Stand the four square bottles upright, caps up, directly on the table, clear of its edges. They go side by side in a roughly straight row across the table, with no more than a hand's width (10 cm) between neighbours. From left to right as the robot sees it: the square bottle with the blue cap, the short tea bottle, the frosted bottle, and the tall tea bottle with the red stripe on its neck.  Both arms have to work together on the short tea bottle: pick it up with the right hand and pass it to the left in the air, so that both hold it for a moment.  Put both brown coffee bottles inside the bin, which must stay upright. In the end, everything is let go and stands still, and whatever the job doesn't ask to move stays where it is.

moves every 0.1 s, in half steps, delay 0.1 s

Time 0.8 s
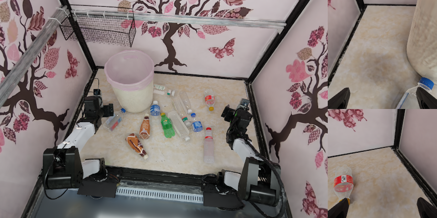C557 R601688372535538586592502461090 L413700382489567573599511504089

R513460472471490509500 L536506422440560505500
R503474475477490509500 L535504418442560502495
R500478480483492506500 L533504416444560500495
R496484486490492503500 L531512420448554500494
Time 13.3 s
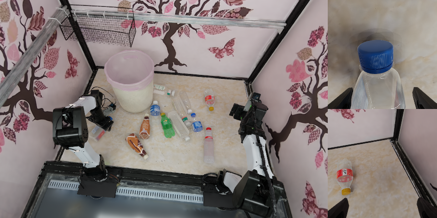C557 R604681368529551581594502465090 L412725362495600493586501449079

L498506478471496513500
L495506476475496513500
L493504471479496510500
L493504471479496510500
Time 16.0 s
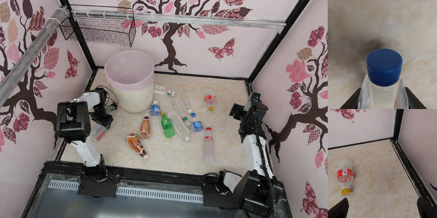C557 R604681368529551581594502465090 L413725363490598485587501450052

L494504481489500505490
L496504480489500505490
L496506480488500503490
L496504480488500503490
L496506480488498503490
L496504480488498503490
L494504483489498505490
L494504483489500505490
L494504483488500503490
L490486481490500503490
L486468479490500503490
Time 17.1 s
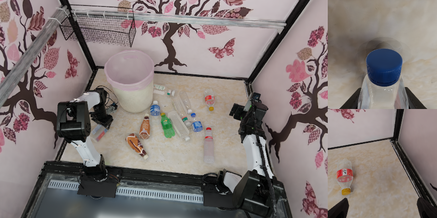C557 R604681368529551581594502465090 L413725363490598484587500450052

L473428475490500503490
L465390472491500505490
L454358469499496508490
L451344461505492511490
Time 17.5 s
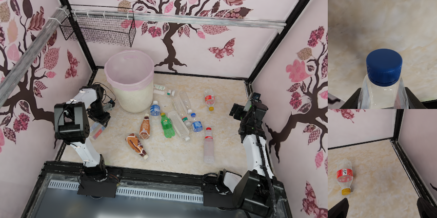C557 R604681368529551581594502465090 L409712364490598485588502452052

L459374458514484515490
L465406460520476520490
L473444473531466523490
L474466487539458526490
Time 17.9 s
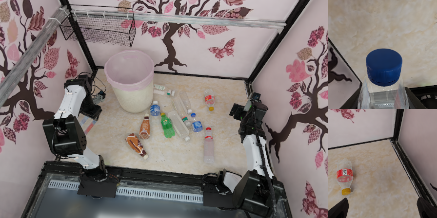C557 R604681368529551581594502465090 L404694361484599500591515461052

L475488497547452527490
L473496511555450528490
L474500521562448529490
L471498529568446529490
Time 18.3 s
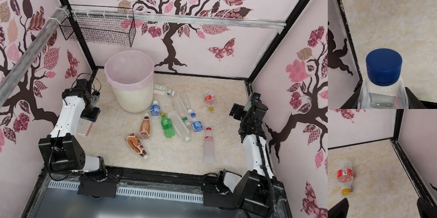C557 R604681368529551581594502465090 L403693359471594517594531486052

L468496534571446526490
L466492536575444526490
L466490534577444526490
L466486534581444525490
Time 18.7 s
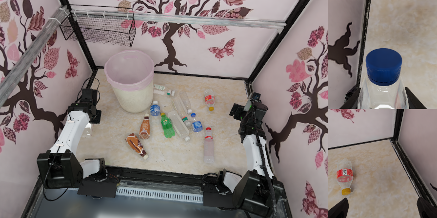C557 R604681368529551581594502465090 L401696361456582536590541517052

L465482528583444523490
L462478524585444523490
L464474518589444520490
L465472514591444520490
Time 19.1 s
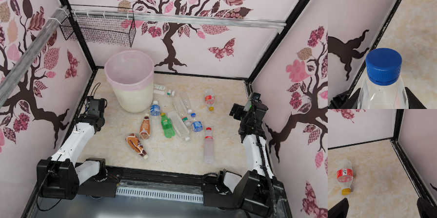C557 R604681368529551581594502465090 L398698363440564548579538548052

L466468504593444518490
L468464498593444518490
L471466491588448514490
L474472485584452513490
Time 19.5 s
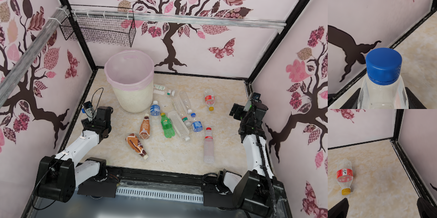C557 R604681368529551581594502465090 L396699363425540553564522573052

L478480482570460510490
L480488482557466508490
L484488486543474505490
L487492487531482505490
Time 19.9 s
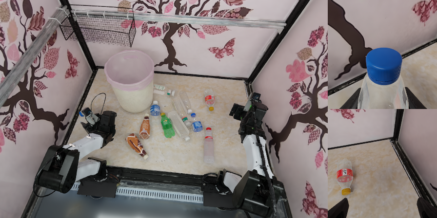C557 R604681368529551581594502465090 L394700361418525551553505584052

L489490489521486504490
L491492489513488505490
L491492489509490505490
L493492489507492505490
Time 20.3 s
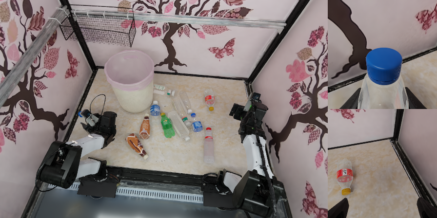C557 R604681368529551581594502465090 L394699362416523550551499586052

L493494489507492505490
L492494487505492506490
L492496487503492506490
L492496487503492506490
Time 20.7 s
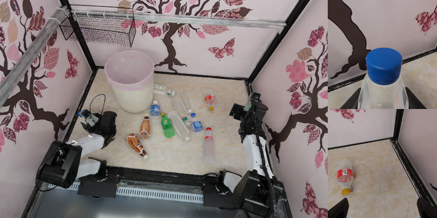C557 R604681368529551581594502465090 L394699362417522550551498586052

L492498487503492506490
L492498487503492506490
L492496487503492506490
L492496487503492506490
L492498487503492506490
L492498487503492506490
L490498487503492506490
L490498487503492506490
L492498487503492506490
L490498485501492506490
L490500485501492506490
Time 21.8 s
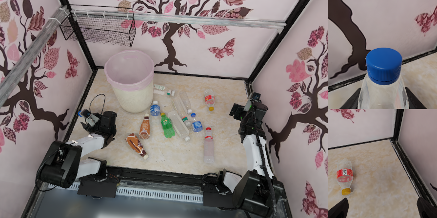C557 R604681368529551581594502465090 L394698362417522551551496586052

L490498485501492506490
L492500485501492506490
L492500485501492506490
L490498485501492506490
L490500485501492506490
L490500485499492506490
L490514483499490508490
L488528479499490508490
L485540477499488508490
L485538475503488508490
L488522481509488507490
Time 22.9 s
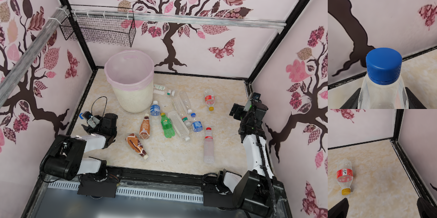C557 R604681368529551581594502465090 L393705361415523548550502586052

L488510485511490505490
L490506485506492503526
L492504485504494504526
L494504485500496504523
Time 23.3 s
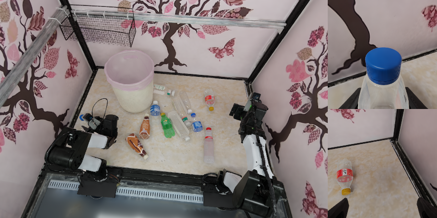C557 R604681368529551581594502465090 L393706360414520547548499588076

L492504485500494504500
L492504485500494504500
L492504487500494504500
L492502487500494504500
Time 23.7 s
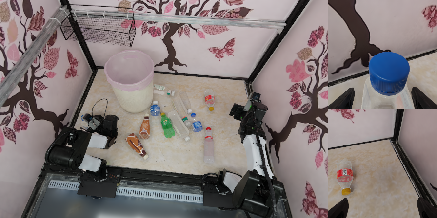C557 R604681368529551581594502465090 L393706360414520547548498588076

L501494490500498502500
L508486495500500498500
L515474490
L521466486
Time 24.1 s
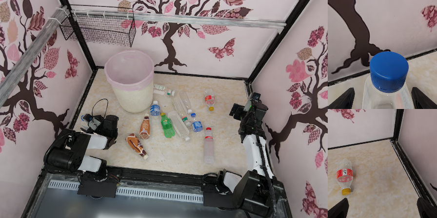C557 R604681368529551581594502465090 L394704360415521549549496587076

L522466477496496504500
L517470468493494507500
L516470460489494507500
L515468458487496508500
